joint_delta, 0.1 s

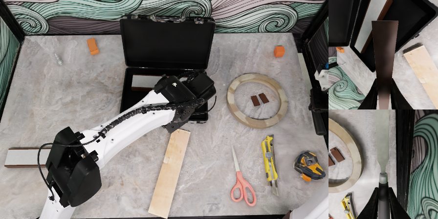R joints -25 117 92 -56 -2 -22, 387 -480 81, 17 -4 -98, -5 -100 4, 20. L joints -50 125 114 -73 -25 5, 342 10 132, 39 20 -90, -71 -55 -44, 22. Camera -1 7 840, 45 0 -89, 0 -100 0

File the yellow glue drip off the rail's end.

R495549497563474479480 L500462443620433670478
